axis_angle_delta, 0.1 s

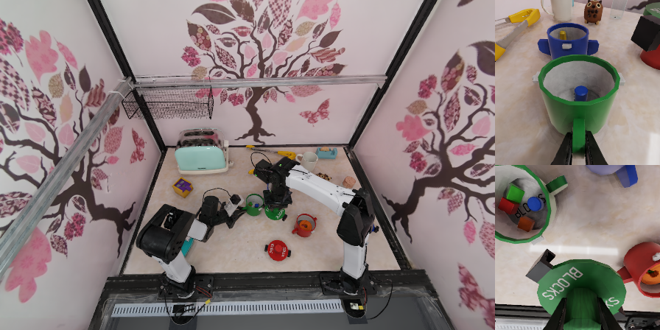R 250 -45 145, -3 0 -100, 6 -100 0, 28. L 288 91 53, 45 -79 -41, -87 -50 2, 10. Camera -139 68 879, 65 0 -76, -2 -100 -1

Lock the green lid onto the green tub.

right position: 0.0 0.0 0.0; rotation: 0.91 -0.41 -0.11 0.1; gripper: 0.0
left position: -2.5 -4.0 0.3; rotation: -0.26 -0.12 -0.96 13.3; gripper: 0.0
